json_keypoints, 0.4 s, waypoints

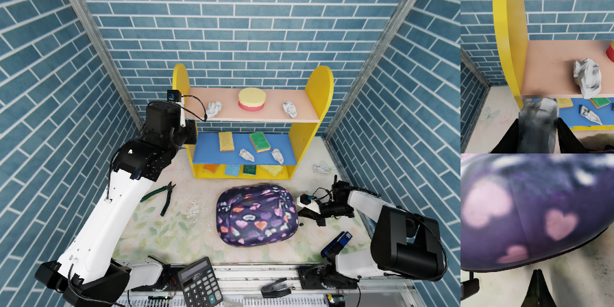R 221 -251 52, 12 70 -71, 97 -23 -6, 0. L 382 199 421, 92 -4 -39, -4 -100 1, 45. Camera -57 61 798, 64 -1 -77, -1 -100 1
{"right": {"points": [206.8, -334.4, 137.2, 211.4, -248.3, 53.1, 230.8, -252.9, 51.8]}, "left": {"points": [272.0, 203.8, 467.3, 381.1, 166.6, 420.8, 383.7, 231.6, 420.3]}}

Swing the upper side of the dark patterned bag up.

{"right": {"points": [207.0, -323.4, 151.8, 218.1, -226.7, 80.9, 237.6, -231.1, 80.7]}, "left": {"points": [269.7, 209.8, 483.3, 378.1, 174.2, 435.4, 381.2, 234.4, 435.6]}}
